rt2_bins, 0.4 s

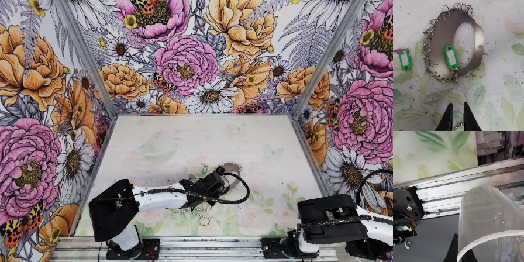R -20 -485 93, 1 2 -100, -20 -98 -2, 5. L 215 -19 73, 46 -39 -79, -65 -76 0, 13. Camera -138 58 886, 65 0 -76, 0 -100 0

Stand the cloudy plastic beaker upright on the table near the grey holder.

0 128 127 129 126 128 128 255 128 128 128 128 128 128 215
